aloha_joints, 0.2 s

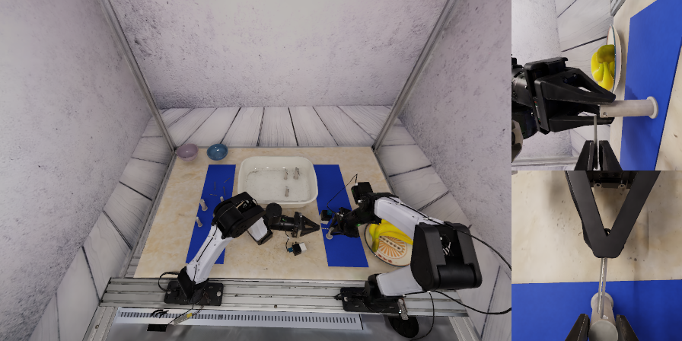R joints 4 83 46 -49 -29 -82, 229 -208 63, 3 48 -88, 100 -4 1, 19. L joints -48 135 53 80 47 91, 233 -140 73, -10 -99 -2, 1 2 -100, 3. Camera -157 50 862, 65 6 -76, 4 -100 -4
[-0.834, 2.348, 0.926, 1.405, 0.824, 1.580, 0.04, 0.074, 1.453, 0.803, -0.856, -0.497, -1.436, 0.22]

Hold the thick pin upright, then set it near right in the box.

[-0.834, 2.365, 0.934, 1.388, 0.810, 1.578, 0.00, 0.075, 1.457, 0.795, -0.865, -0.485, -1.436, 0.09]
